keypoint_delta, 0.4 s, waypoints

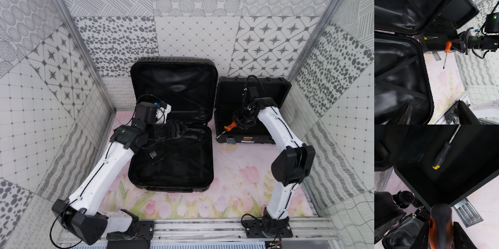R 265 690 567, -15 91 38, 61 39 -69, 29. L -29 558 416, 70 55 46, 70 -67 -26, 55. Camera 895, 0 78 62, 100 0 0

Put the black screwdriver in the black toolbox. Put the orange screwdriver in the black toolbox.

R619512541595506495544484525 L490513491497522487484524477
